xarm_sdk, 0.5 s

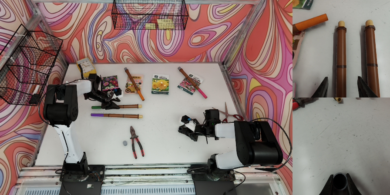R 218 -183 18, 29 74 -61, 93 -36 1, 21. L 365 170 45, 3 -71 -71, -100 -4 -1, 44. Camera -144 14 854, 57 -1 -82, -1 -100 1
right.set_servo_cartesian([217.7, -183.5, 18.0, 179.3, -52.5, 69.6])
right.set_gripper_position(189)
left.set_servo_cartesian([365.2, 170.4, 44.9, -179.4, -45.0, -88.2])
left.set_gripper_position(398)

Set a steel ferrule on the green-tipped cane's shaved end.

right.set_servo_cartesian([219.3, -182.8, 40.2, 179.0, -39.2, 69.4])
right.set_gripper_position(0)
left.set_servo_cartesian([365.5, 170.2, 45.1, -179.4, -45.0, -88.2])
left.set_gripper_position(403)
